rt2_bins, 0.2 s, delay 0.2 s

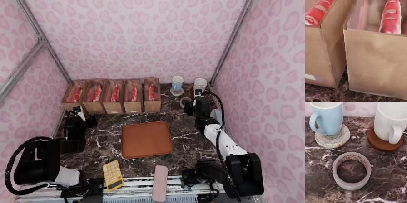R 359 -329 184, 85 -15 -50, -13 -99 7, 83. L 380 330 112, 93 10 -36, 11 -99 1, 94. Camera -137 -26 881, 61 -7 -79, -10 -100 1

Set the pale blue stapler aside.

0 109 105 150 138 169 126 65 128 128 128 128 128 128 0
